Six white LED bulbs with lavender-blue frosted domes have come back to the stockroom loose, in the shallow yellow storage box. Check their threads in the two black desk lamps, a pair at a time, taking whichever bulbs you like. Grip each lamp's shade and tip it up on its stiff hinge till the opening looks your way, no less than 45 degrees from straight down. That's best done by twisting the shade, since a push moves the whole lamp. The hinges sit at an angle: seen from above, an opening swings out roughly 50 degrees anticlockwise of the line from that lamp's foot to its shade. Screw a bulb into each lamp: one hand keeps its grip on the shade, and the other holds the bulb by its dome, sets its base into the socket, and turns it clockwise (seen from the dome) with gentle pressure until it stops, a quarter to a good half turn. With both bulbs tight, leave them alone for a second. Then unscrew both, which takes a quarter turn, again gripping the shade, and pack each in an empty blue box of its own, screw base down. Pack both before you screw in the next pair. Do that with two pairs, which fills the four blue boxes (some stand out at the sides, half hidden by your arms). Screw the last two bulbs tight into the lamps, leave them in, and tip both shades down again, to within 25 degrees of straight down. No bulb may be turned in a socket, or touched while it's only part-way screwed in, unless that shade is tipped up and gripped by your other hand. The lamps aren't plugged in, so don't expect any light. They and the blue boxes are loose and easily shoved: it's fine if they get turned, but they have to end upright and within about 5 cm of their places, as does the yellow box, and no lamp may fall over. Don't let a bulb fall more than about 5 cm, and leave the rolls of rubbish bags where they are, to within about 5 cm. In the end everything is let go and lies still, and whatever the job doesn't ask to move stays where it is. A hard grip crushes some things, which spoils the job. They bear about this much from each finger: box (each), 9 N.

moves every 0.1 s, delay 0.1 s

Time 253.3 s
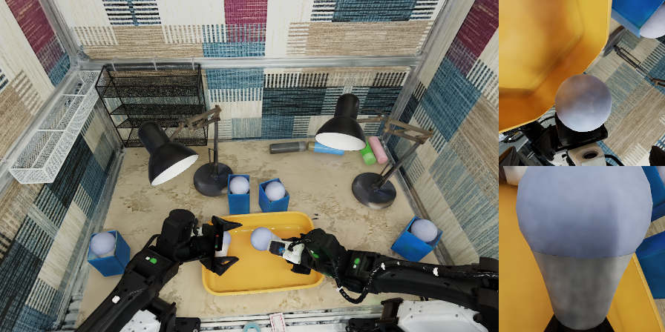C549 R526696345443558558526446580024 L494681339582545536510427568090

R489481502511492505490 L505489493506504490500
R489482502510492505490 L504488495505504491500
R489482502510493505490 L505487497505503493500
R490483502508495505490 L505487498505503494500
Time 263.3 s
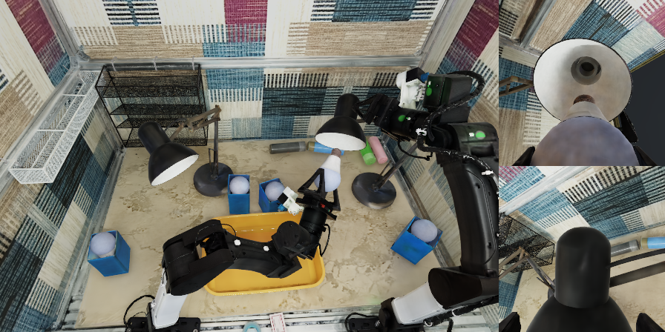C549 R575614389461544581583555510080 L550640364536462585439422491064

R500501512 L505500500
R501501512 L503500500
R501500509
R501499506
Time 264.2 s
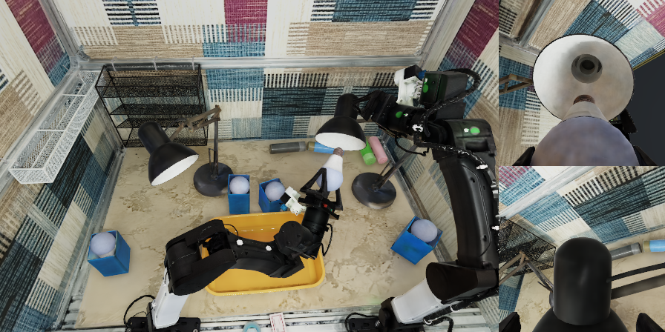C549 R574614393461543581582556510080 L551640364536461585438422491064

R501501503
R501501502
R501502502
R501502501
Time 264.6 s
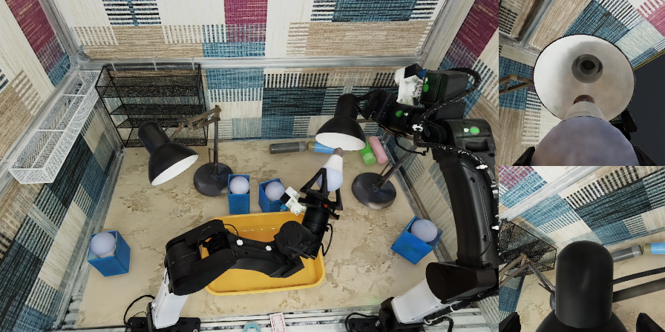C549 R574613393461543582582556510080 L551640364536461585438422491064

R501502500
hold
hold
R496506510 L502497508500498500500
R492510519 L504495514
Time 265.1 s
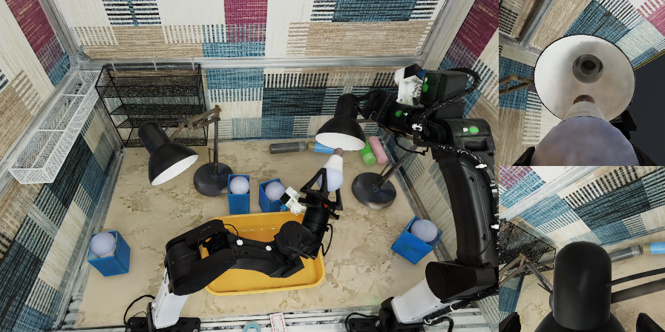C549 R575614393461543582582556510080 L551640364536461585438422491064

R491512522 L504495516499497500500
R490513523 L503497518499497501500
R491510519 L503498518499497502500
R492507516 L503499518499497502500
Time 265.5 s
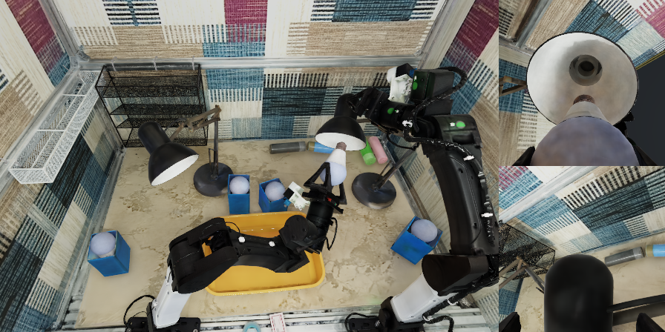C549 R572617400460543581582557509080 L553637368534461586438423490064

R493505513 L502500516499498502500
R495503509 L501501512
R495502508 L501501510499498501500
R495503508 L502500510
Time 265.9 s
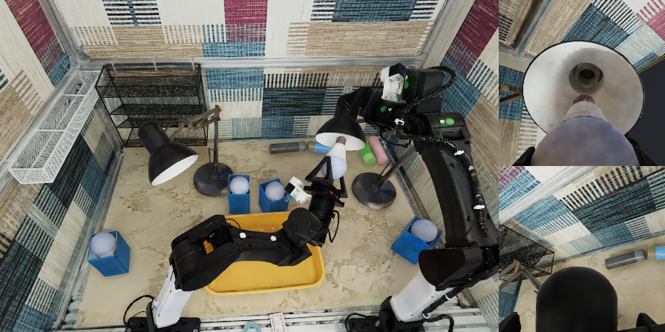C549 R571619403461543581582557509080 L554637371533462587438422489064

R494504510 L502500511
R494505510 L500500513
R495503508 L499500512500498501500
R496500505 L499500509
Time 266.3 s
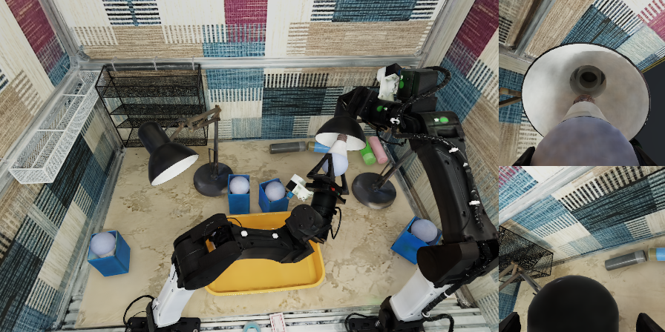C549 R570621406461544581582557509080 L555636373532462587439422489064

R496497502 L500500506
R496497501 L500501504
R496497501 L499501504
R497497501 L499501504
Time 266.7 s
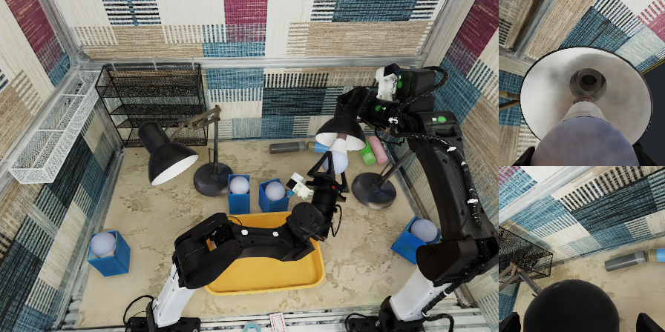C549 R570621406461544581582557509080 L555636374531463587439422488064

R498497501 L498501504
R499498501501500500460 L499501503
R500499501500500500460
R499500500500500500479
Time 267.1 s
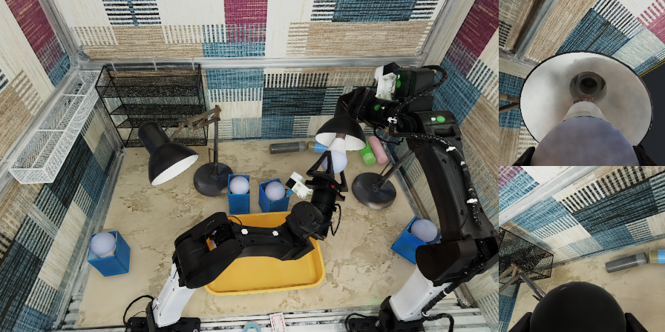C549 R569620407461543581582557510059 L555636375531463588439422488064

R500501500500500500482
R500501500500500500482
R500501500500500500482
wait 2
L503496505501499499500
L505494510501498497500
L507492515502498496500
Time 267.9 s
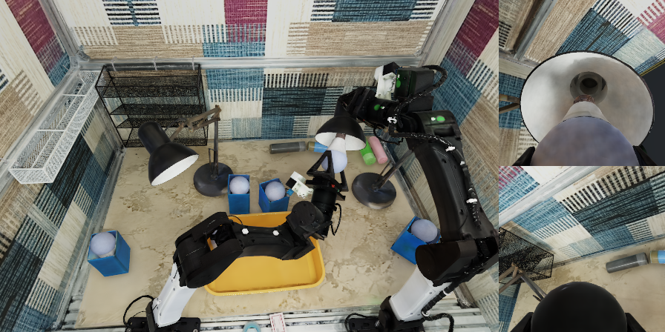C549 R569620407461543582582557509059 L556635376530462587438422487064

L506493516502498496500
L505495513501498497500
L504497509
L503497505500499498500
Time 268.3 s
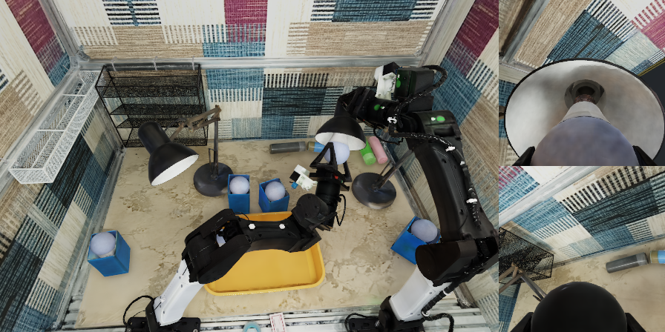C549 R569620407461543582582557509059 L557633381526459587436425484064

L503498505
L503499506500499498500
L503500506
L502501506500499498500
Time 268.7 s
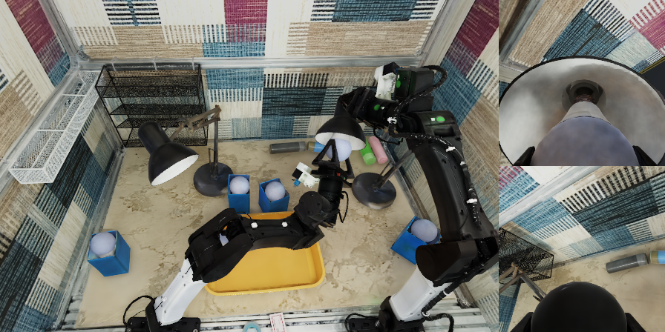C549 R569620407461543582582557509059 L558632382525458587434427483064

L502500506
L503499507501499497500
L503497509501499497500
L503496509501499497500
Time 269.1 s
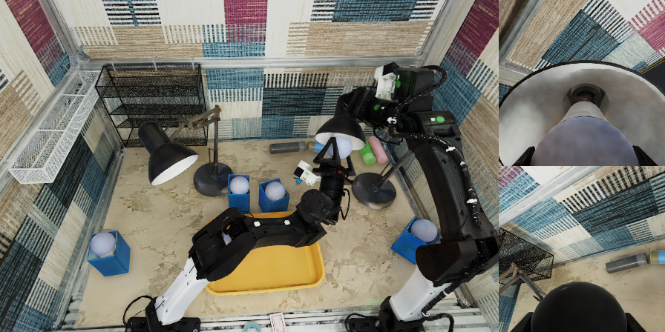C549 R569620407461543582582557509059 L560632384523456587433428481064

L503496508501499497500
L504498508
L503498506
L502497506
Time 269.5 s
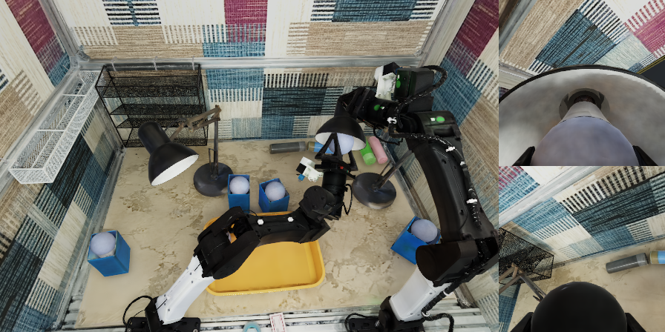C549 R569620407461543582582557509059 L560631387521454587431430480064

L501496507498501502500
L501497506
L501498505
L500497504
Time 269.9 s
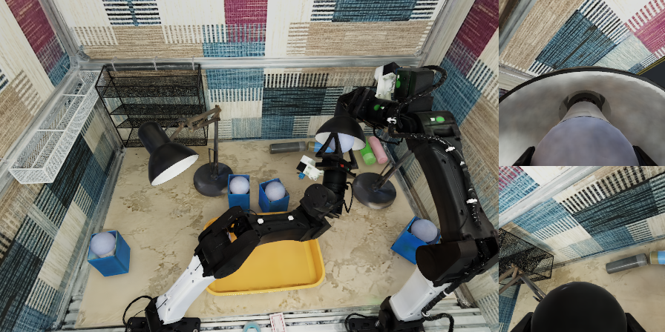C549 R569620407461542582582557509059 L561630387521455587432430480064

L500497504
L500497504
L500497504
L500497504
L500498503
L500498503
L500498503
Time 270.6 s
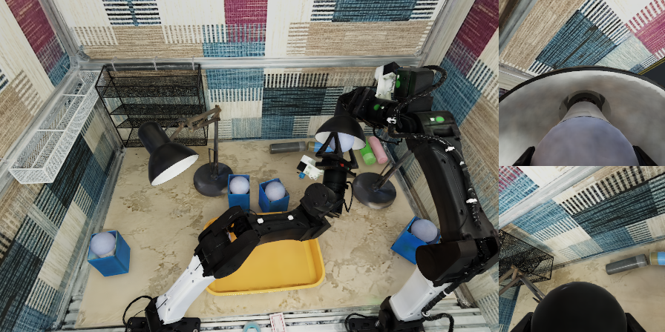C549 R570620407462542582582557509059 L561630387521455587431430480064

L500497503
L500498503
L500498503
L500498503
L500498503
L500498503
L500498503
L500498503
L500498503
L500497503
L500498503502496509490
L500498503504492516490
L500497503506489522490
L500498503507486525490
L500498503508485527490
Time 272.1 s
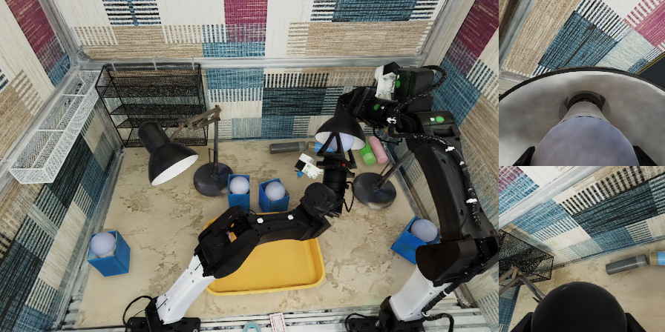C549 R570620407462542582582557509059 L561630388521455587444422473064

L500498502509485528490
L500499502509485527490
L501500502509485527490
L501500502509484527490
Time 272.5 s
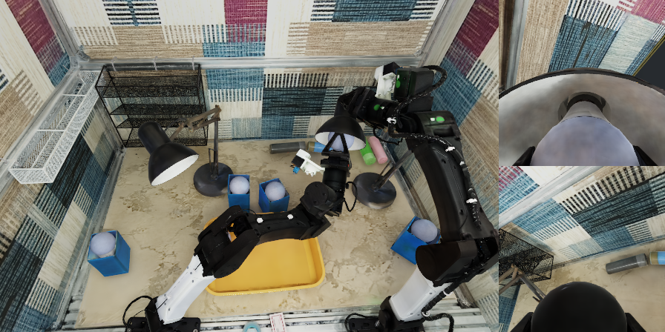C549 R570620407461542582582557509059 L560628387521454586469413461064

L501500502510484527490
L501501502510484528490
L501500502510484528490
L501501502510484528490
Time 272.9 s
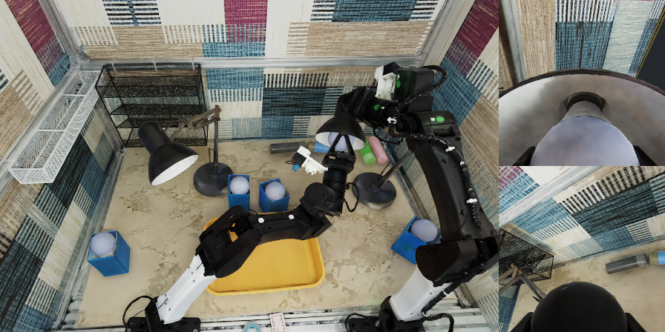C549 R570620407461542582582557509059 L561628387520452586497412452064

L501501503510484528490
L501501503510484528490
L501501503510484528490
L501501503510484528490
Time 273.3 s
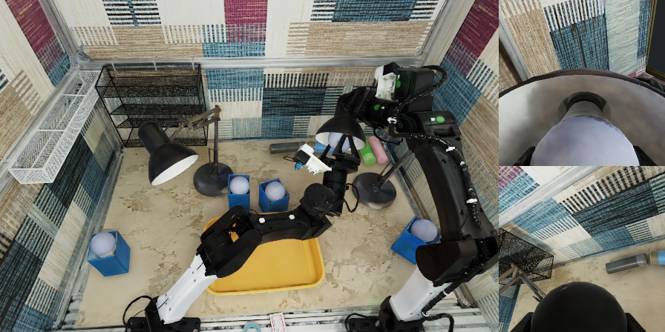C549 R570620407461542582582557509059 L561627387520451585525419447064

L501501503510484528490
L501501504510484528490
L501501504510484528490
L500500504510484529490
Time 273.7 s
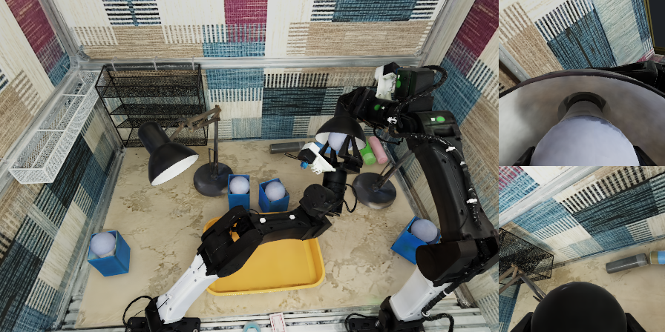C549 R570620407461543582582557510059 L562627386520449584550432446064

L500500504510484529490
L500500504510483530490
L500501504511483531490
L500501504511483532490
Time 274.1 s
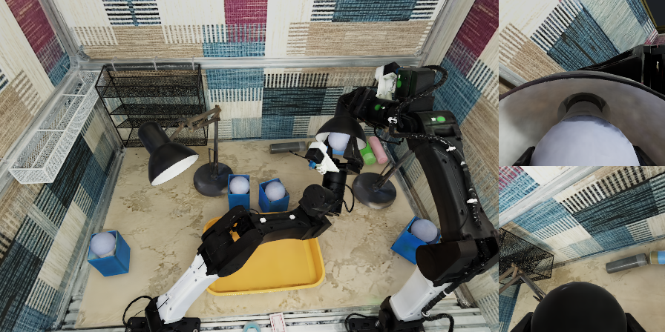C549 R570620407461542582582557510059 L562627386521448583568447449064

L500501504511480535490
L500500500500500500490
hold
hold
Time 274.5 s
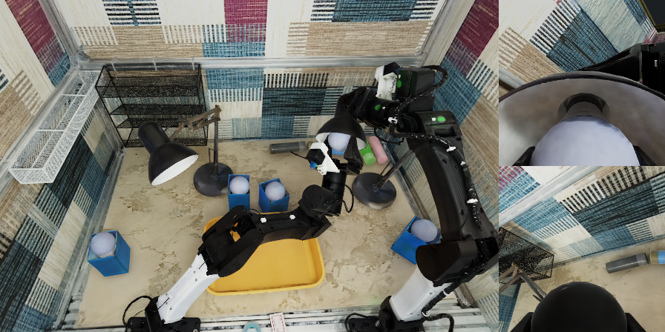C549 R570620407461543582582557510059 L562627386521447582568447449064

hold
R499500500499501502490 L500500501500499501523
R500500500499502503490 L500500500500499501523
R500500500498502504490 L500500500500499501516
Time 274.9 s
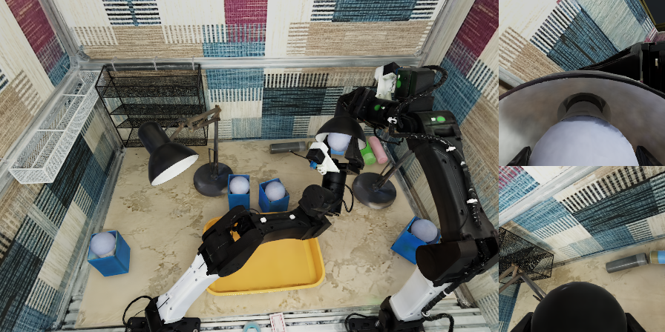C549 R569620407461543582582556510059 L562627387521448583568448449085

R501500500498502505490 L500500498
R501499500498502505490 L497508484
R501500500498502505490 L494516472
R501500500498502505490 L492516474
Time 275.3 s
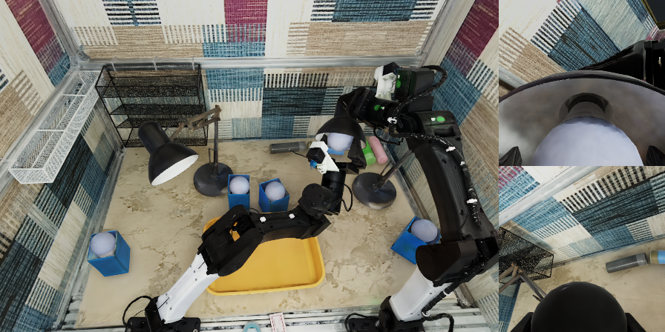C549 R569620407461543582582556510059 L562630385522448583570449450086

R501500500498502505522 L493514472498501502500
R501500500498502505522 L491507474496502504500
R501499500499502504517 L491509484492502509500
R501494502 L494508493489502512500
